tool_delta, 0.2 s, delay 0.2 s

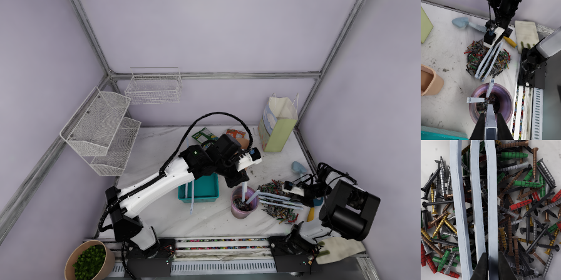R 396 829 326, -43 90 10, 25 2 97, 12. L 127 575 307, 70 71 8, 23 -12 -97, 9. Camera 877, 0 76 65, 100 0 0

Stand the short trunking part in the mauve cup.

R503500494500499500507 L448484560501506503498
